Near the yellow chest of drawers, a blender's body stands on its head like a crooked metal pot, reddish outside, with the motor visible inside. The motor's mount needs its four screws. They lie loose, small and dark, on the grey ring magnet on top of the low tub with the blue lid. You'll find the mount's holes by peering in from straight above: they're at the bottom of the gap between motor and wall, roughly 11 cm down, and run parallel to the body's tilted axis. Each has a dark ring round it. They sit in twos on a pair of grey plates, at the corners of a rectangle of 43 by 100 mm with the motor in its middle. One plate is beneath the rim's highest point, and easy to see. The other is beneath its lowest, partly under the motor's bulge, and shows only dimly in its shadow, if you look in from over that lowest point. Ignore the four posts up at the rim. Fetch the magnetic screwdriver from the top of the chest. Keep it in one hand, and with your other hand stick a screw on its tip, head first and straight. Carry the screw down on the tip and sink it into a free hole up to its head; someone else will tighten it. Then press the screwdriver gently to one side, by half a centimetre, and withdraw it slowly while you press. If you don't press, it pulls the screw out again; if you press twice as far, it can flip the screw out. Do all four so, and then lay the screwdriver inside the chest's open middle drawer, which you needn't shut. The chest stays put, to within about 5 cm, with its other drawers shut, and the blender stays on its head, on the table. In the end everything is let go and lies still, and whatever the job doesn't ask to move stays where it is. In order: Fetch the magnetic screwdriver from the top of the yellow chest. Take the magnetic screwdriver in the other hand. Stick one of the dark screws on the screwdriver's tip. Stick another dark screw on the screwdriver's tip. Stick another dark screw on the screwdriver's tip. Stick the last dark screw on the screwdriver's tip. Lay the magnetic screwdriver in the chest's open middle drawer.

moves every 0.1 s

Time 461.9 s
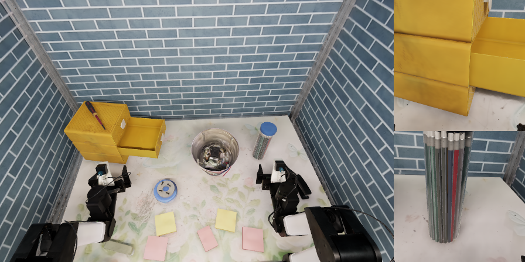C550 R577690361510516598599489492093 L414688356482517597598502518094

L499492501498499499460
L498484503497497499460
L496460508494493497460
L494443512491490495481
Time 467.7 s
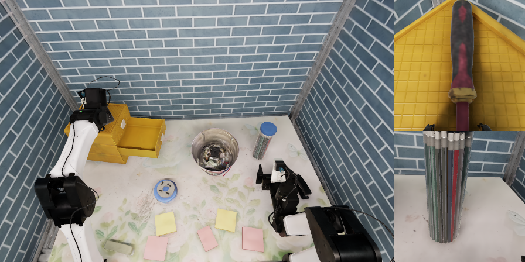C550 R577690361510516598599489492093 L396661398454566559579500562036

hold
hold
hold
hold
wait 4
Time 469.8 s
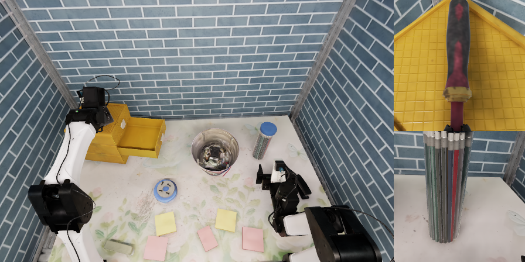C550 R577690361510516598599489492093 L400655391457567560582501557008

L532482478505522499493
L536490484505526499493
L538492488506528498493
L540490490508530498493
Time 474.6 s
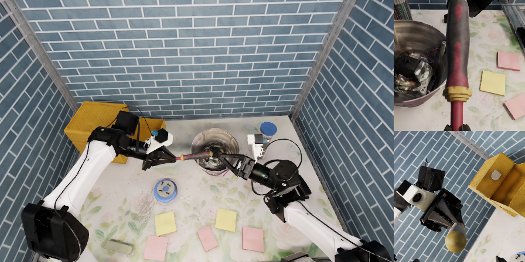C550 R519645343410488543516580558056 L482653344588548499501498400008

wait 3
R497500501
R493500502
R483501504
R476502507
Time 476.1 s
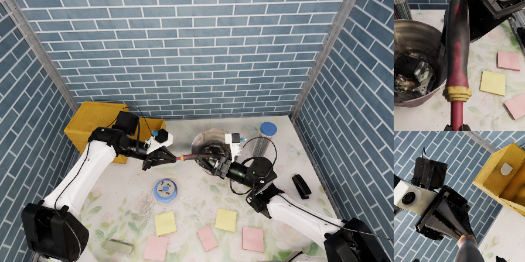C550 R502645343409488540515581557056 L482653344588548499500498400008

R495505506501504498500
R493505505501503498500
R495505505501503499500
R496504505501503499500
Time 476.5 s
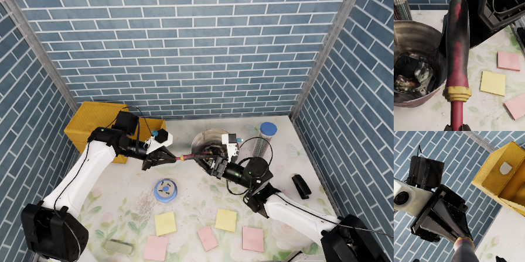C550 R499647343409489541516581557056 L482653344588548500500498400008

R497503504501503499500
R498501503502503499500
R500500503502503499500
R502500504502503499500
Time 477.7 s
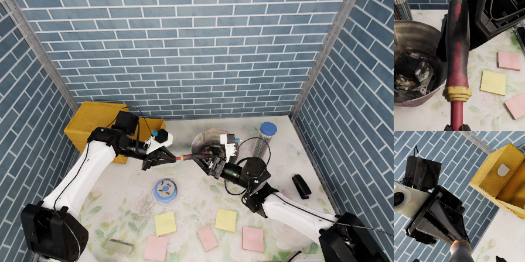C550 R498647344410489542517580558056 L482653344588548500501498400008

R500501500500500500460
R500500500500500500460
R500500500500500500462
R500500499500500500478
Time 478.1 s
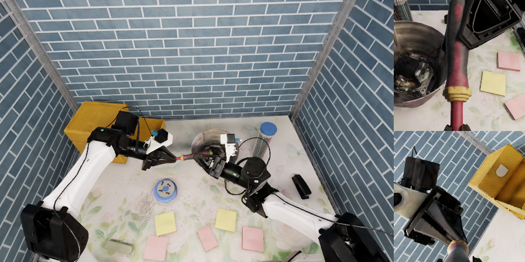C550 R499647344410489543518580557022 L482653344588548500500499400008

R500500499500500500478
R500500499500500500478
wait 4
L500501500499500501519
L500501500499500501519
L500501500499500501515
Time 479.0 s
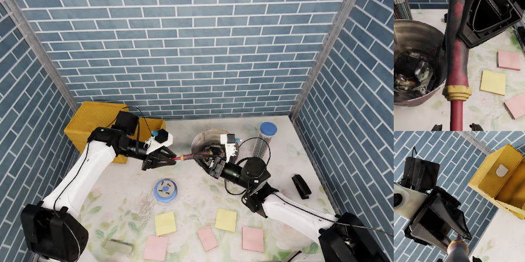C550 R499647344410489543518580557022 L482653344587549500501498400025

hold
hold
hold
hold
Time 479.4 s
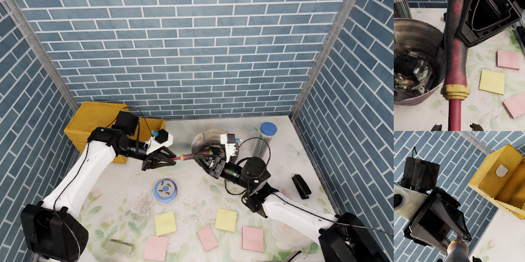C550 R499647344410489543518580557022 L482653344587549500501498400026

hold
R504497498500500498490 L499498501
R508495497500501496490 L497496501
R518489494500501489490 L493490502
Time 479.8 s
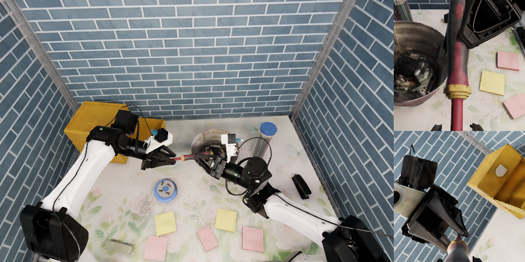C550 R499647344410490543519580557022 L482652343587549500501498400026

R527484492500502483490 L489486502
R531481491500502478490 L486487501499501501500
R530483488498501475490 L483490499499501503500
R528494487495501472490 L483500497498501507500
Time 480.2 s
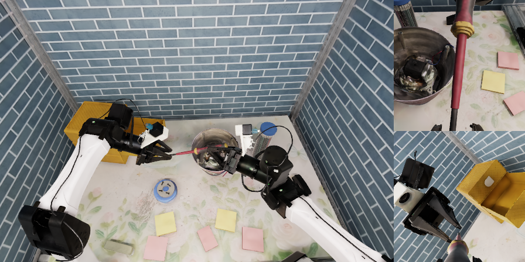C550 R511634343413502550537570561022 L478645344587550501500501400026

R527505487492501470490 L483508495498502510500
R526509486491501469490 L483521495498502516500
R527509484491501470490 L482530496499502520500
R527507483492501470490 L482539496500502524490
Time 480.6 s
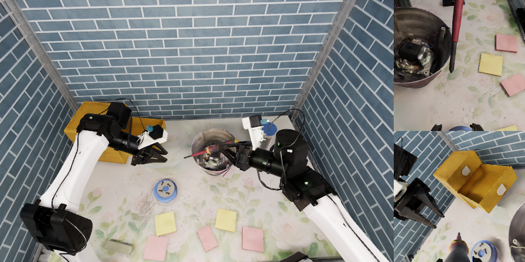C550 R519629340419524553556558559022 L474649343579562499499501400024

R527507484492502470490 L482544497501502526490
R526509485492503470490 L483547496501503528494
R526512487492504470490 L483550495500503529500
R525515487492504470490 L481549496501502529500
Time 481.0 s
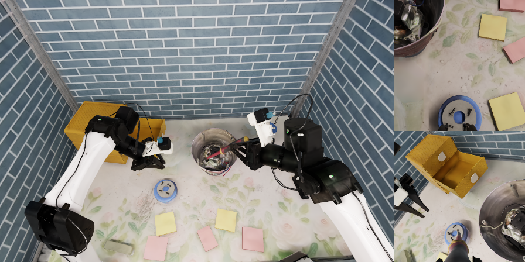C550 R527625338431544557572540556022 L471660341561579498495501400016

R525514487493504470490 L480549497501502529500
R523513487494504471490 L479548498502502529500
R523513487494504471490 L479545500504502529500
R521513488495504473490 L480544501504502528500
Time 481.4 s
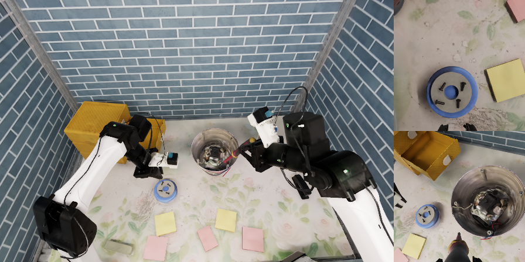C550 R533624335447561560583520553022 L467673339537593495490499401016

R520513490495504475490 L481539502504501526500
R517513492495504480490 L483532503503499521500
R513511494496503485490 L484528503502498518500
R509509496496503490490 L486526502501498515500
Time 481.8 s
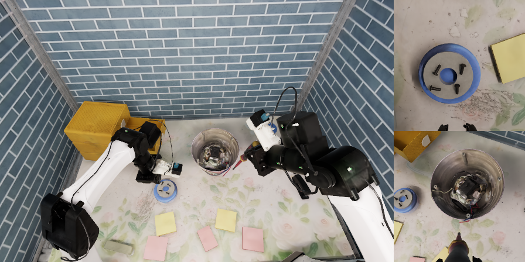C550 R538626333461570560586505550022 L464681339518598498487501401016

R505506497497502493490 L488524501501498514500
R503504498497501495490 L490521501500499512500
R501503499498500496490 L491519500500499510500
R500503499498500497490 L492517500500498509500
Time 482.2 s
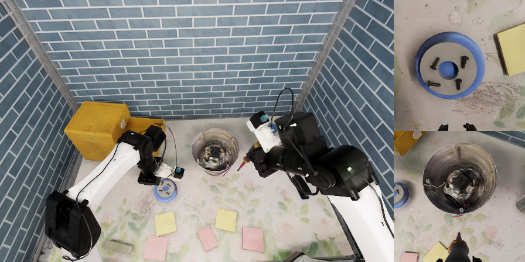C550 R539627333466572560587501549022 L462685339508600500486501401016

R499502499 L492517499499498508500
R498502499 L492516499499498508500
R499502499 L492517498499498508500
R499502499 L493515498499498507500
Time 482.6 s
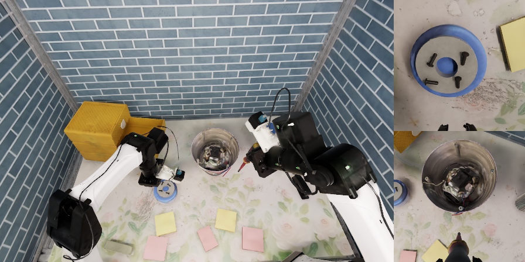C550 R539628332467573559587500549022 L461687339503600501486501401016

L495512498498498505500
L495509499498498504500
L495509499498498503500
L496508498498498503500
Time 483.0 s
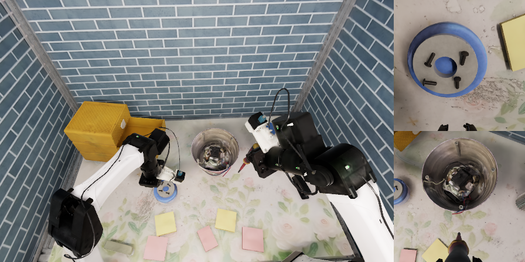C550 R539628332467574559587500549022 L461688339501600501486501401016

L496507498498498502500
L496507498
L497506498
L498503499
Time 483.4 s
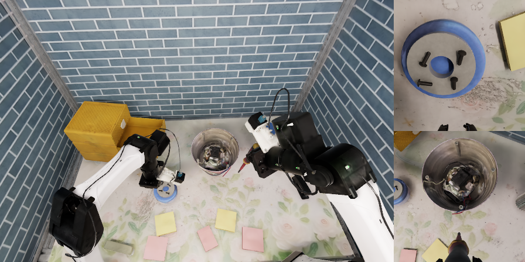C550 R539628332467574559587500549022 L460690339500600499487499401016

hold
hold
hold
L500504501
L501508501500501500500
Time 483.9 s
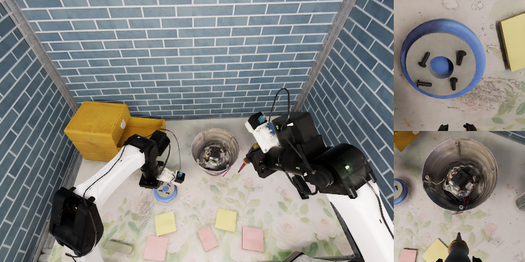C550 R539628332467574559587500549022 L460691339499600499488499401016

L502516502
L502520504501503500500
L502519505
L503516506502503499500
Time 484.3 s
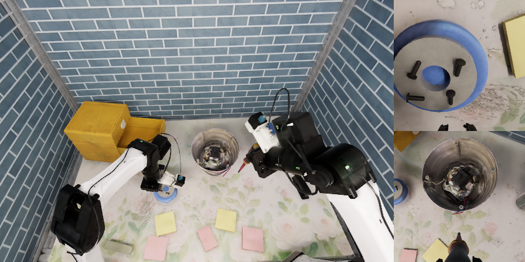C550 R539628332467574559587500549022 L460697338499600498488497401016

L504513506502503499500
L503511505502503499500
L503510504501503499500
L502509503501503499500
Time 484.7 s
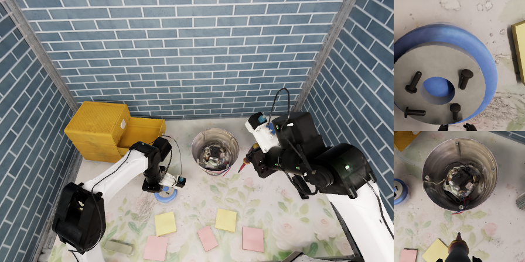C550 R539628332467574559587500549022 L460700339499600499487498401016

L502508503
L501507502
L501506502
L501505501
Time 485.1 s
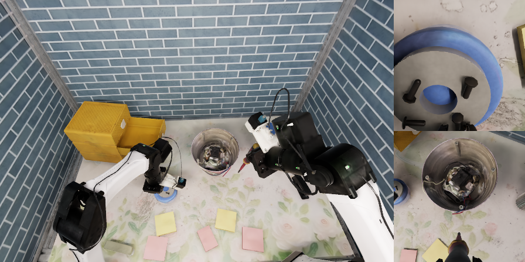C550 R539628332467574559587500549022 L461703340499600499487499401016

L501503501
L501502501
hold
hold
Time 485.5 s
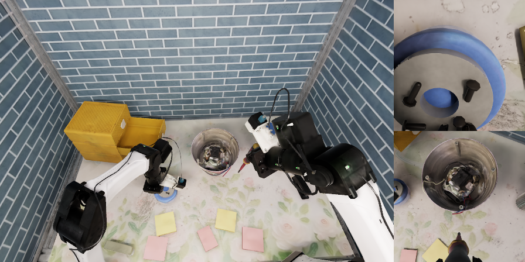C550 R539628332467574559587500549022 L461703340499600500487499401016

hold
hold
hold
L501502500
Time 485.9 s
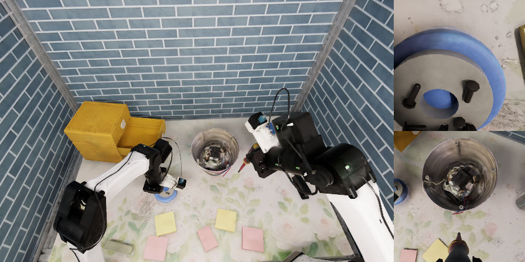C550 R539628332467574559587500549022 L461703340499600500485499401016

L501502499500500500484
L501501499500500500484
L500500500500500500495
hold
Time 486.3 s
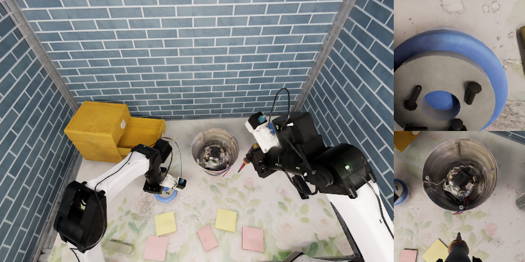C550 R539628332467573559587500549022 L461704340500600500485500401003

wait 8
L500498499
L499495498
L499487498
L499480497
L502474497501498497498
L505469500503497494498
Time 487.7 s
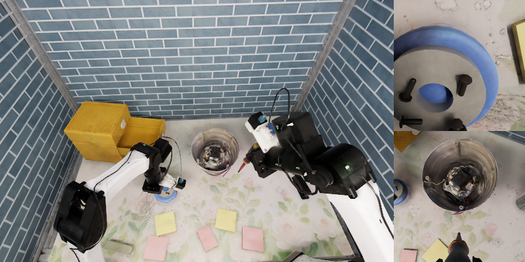C550 R539628332467573559587500549022 L460702339499600497485497401003

L511469499506495489498
L517467499509492484498
L522468499511490479498
L524472499512488476498
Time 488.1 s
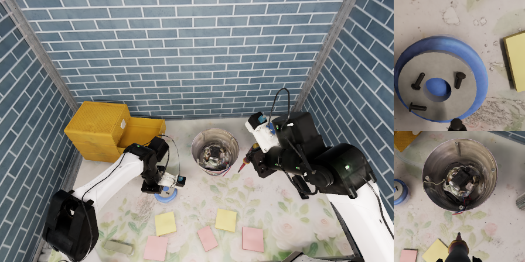C550 R539628332467573559587500549022 L463696337509600503490504401003

L527476501512487474498
L530476503513487473498
L532473507514487472498
L533471509515487471498
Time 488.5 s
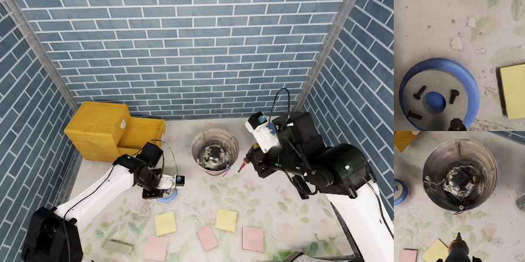C550 R539628332467573559587500549022 L468694334527595513504513401003

L534469509516487470498
L535468508516488470498
R496499500500499500490 L535466509516488470498
R492499499500498500490 L536464511516488469498
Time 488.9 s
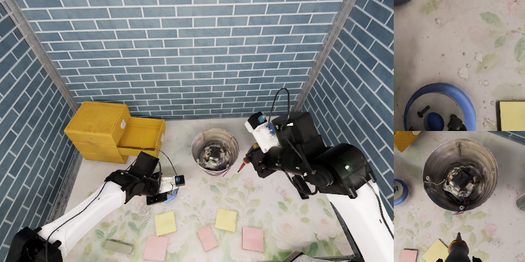C550 R538628332466573559587500550022 L474691333544586527519521404003

R481498498500494500490 L535463511516488469498
R474498498500492500490 L534461511517488469498
R467498498500491500490 L534458511517488469498
R465498498500491500490 L533456512518487468498
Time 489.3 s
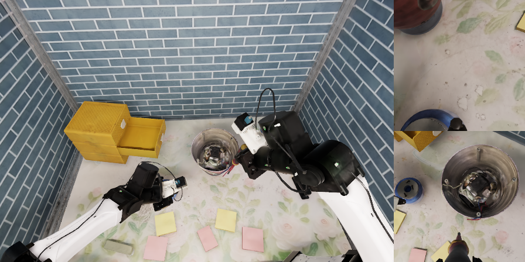C550 R529627330460573555581500559022 L481690332557572540534524409003

R464497499500491501490 L532454513518486468498
R465496500501491501490 L529453513518485468498
R466496500501491501490 L527450514519485469498
R468497499501492500490 L524449515518486470498
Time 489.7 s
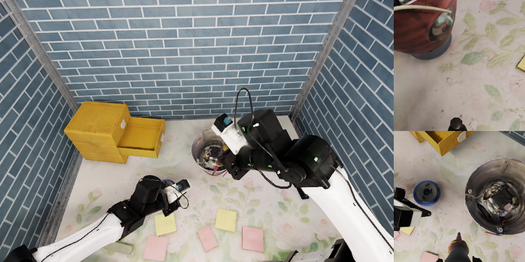C550 R516626329453573550573501568022 L489688331565555552547525415003

R475498499501493500490 L519449515517488473498
R480498499500494500490 L515450514516489475498
R485499500500495500490 L513455512514490478498
R486498500500496500490 L512460509512491480498
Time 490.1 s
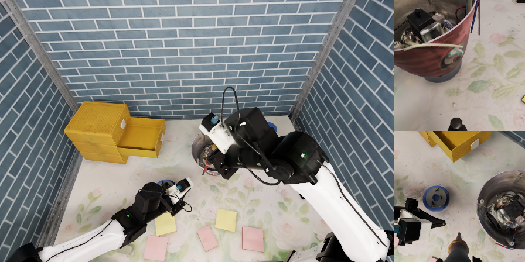C550 R510625329450572548570501572022 L493682332568540562557524422003

R488501499500496499490 L510464509511492482498
R489501498500496499490 L508468508510493484498
R492502498500496499490 L506470508509494486498
R492501499500496499490 L506470506508495486498
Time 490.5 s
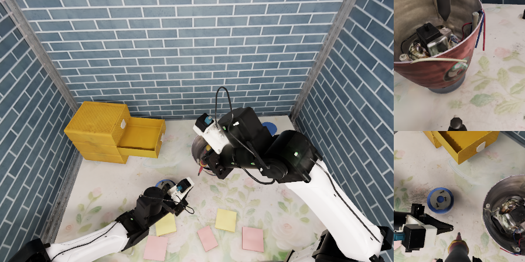C550 R506625329448572546568501574022 L495680333567532567562524425003

R491501499500496499490 L506470505508495486498
R490501499500496499490 L506472504508495487498
R493502498500496499490 L504474505507496488498
R497502498500497499490 L503474505506497490498
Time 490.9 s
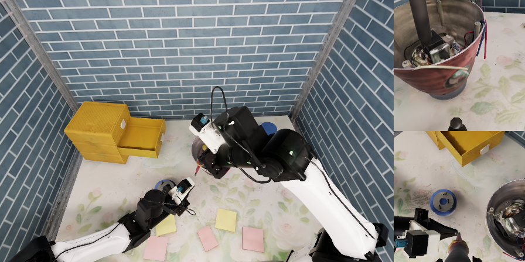C550 R504625329447572545566501575022 L496679333567528569565523427003

R499502498 L502475505506497491498
R499502498 L502476504505498491498
R499501498 L502476504505498491498
R499502498 L502478503505499492498
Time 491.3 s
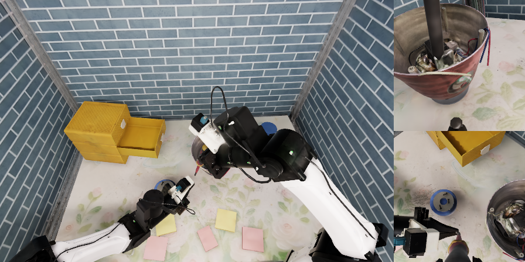C550 R504625329447572545566501575022 L496677334567524570567521429003

R499502499 L501482502504499494498
R500502499 L501487501503499496498
L501491500
L501494500
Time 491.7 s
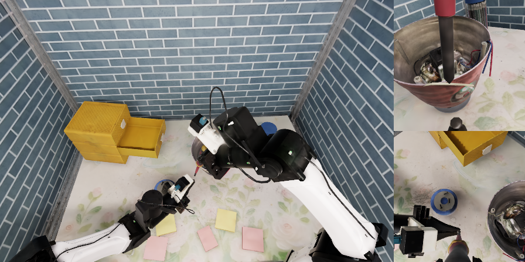C550 R504625329447572544564500576022 L496674334567520571568521430003

L500496500
L500497500
L500498500
hold
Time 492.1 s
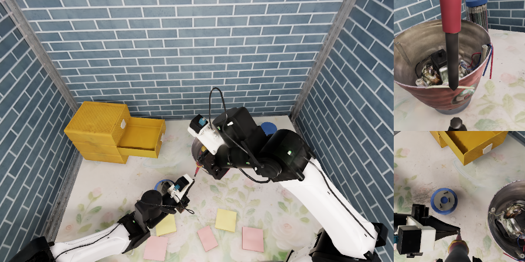C550 R503625329447572544564500577022 L496673334567519572569521430003

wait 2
L500499500
R501498500 L500498500
L501495500
L501493499
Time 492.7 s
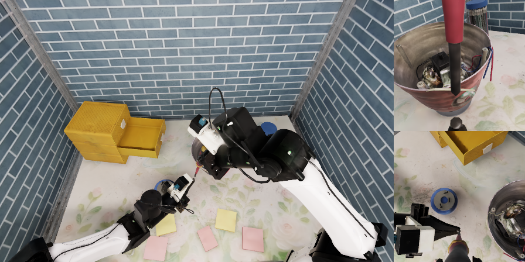C550 R503626329447573544564500577022 L496672334567518572569521430003

L501492499
L501493498
L501495498
L501496498
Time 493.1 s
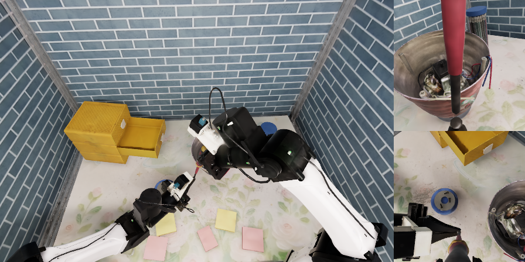C550 R503625329447572544564501577022 L497668334567517572569521430003

L501496499
L501495499
L501495499
L502495498
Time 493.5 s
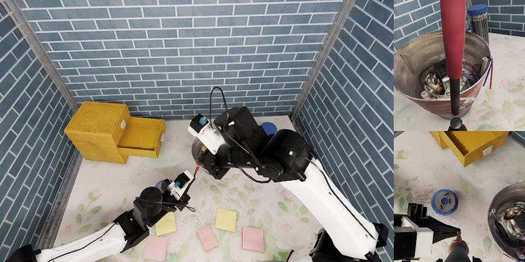C550 R503625328446572544564501577022 L497667334567519572569521431003

L502497498
R501502500 L502497498
L502497499
L502497499
L502496499
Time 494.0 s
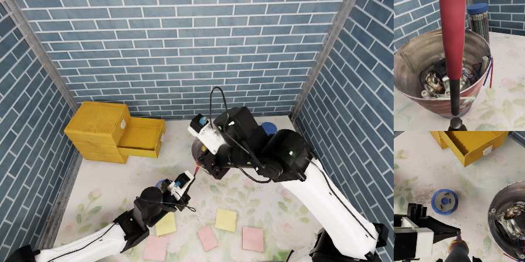C550 R503625328446572544564501577022 L497667334566520572569521431003

L502497499
L501497499
L501497499
L501497500
L501497500
R499502500 L501497500
R499502500 L500498500
R500502500
R500502500
R500502500 L500498500
R500502500
R500502500
R500502500
R500502500 L500498500
R500502500 L500498500
L501497500
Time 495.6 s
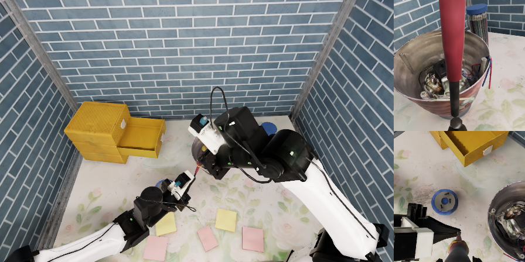C550 R504625328446572544564501577022 L497667333566520572569521431003

L501495500
L501494500
L501493500
L500495500
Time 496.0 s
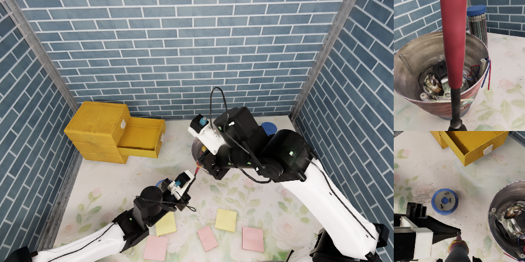C550 R504625328446572544564501577022 L497666333567520572568521430003

L500495500
L500495500
L500496501
L501495501
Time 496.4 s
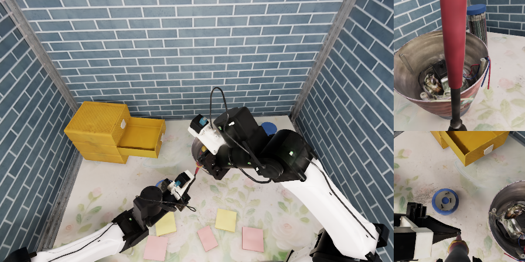C550 R504625328446572544564501577022 L497666333567521572568521430003

L501495501
L501495501
L501496501
L500496501
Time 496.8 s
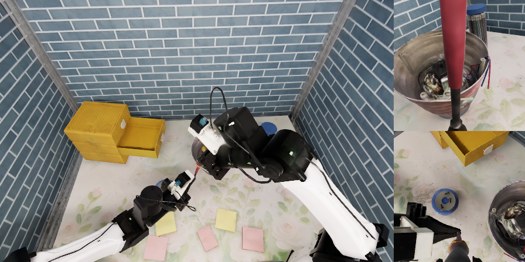C550 R504625328446572544564501577022 L497666333567521572568521430003

L501496501
L501496501
L500496501
L501496501
L501496500
L501496500
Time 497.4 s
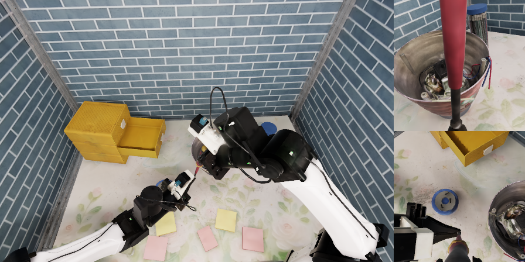C550 R504625328446572544564501577022 L497666333566521572569521431003

L501496500501501499514
L501496500501501499514
L501497500501501499511
L499507499
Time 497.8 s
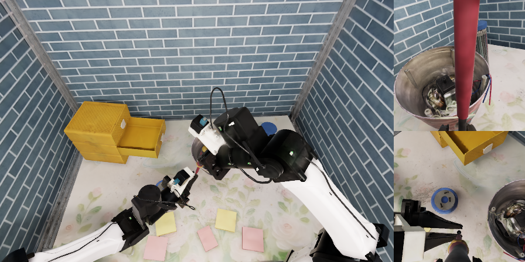C550 R504625328447572544564501577022 L498659334568513572569521431015

L496519499496500505500
R498499501 L496523499495499506500
R498499501 L496523499495499506500
R499499501 L496523499495499506500
